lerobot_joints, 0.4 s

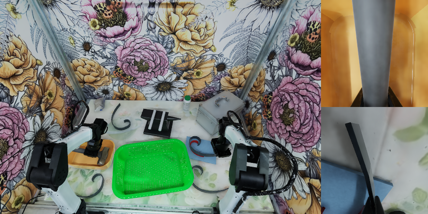R joints -9 102 70 -58 -2 70, 307 -352 50, 0 2 -100, -98 -18 0, 4. L joints -5 101 64 -54 -20 -91, 306 333 42, 2 34 -94, 100 -7 0, 29. Camera -117 -58 877, 68 2 -73, 2 -100 -1
{"right_j1.pos": -9.0, "right_j2.pos": 101.8, "right_j3.pos": 69.7, "right_j4.pos": -58.4, "right_j5.pos": -1.7, "right_j6.pos": 70.0, "right_grip.pos": 4, "left_j1.pos": -5.2, "left_j2.pos": 100.7, "left_j3.pos": 64.4, "left_j4.pos": -54.5, "left_j5.pos": -19.9, "left_j6.pos": -91.3, "left_grip.pos": 31}

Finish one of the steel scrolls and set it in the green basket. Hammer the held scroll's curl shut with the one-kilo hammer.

{"right_j1.pos": -9.0, "right_j2.pos": 101.8, "right_j3.pos": 69.7, "right_j4.pos": -58.4, "right_j5.pos": -1.7, "right_j6.pos": 70.0, "right_grip.pos": 0, "left_j1.pos": -5.2, "left_j2.pos": 101.1, "left_j3.pos": 64.6, "left_j4.pos": -54.2, "left_j5.pos": -19.3, "left_j6.pos": -91.1, "left_grip.pos": 56}
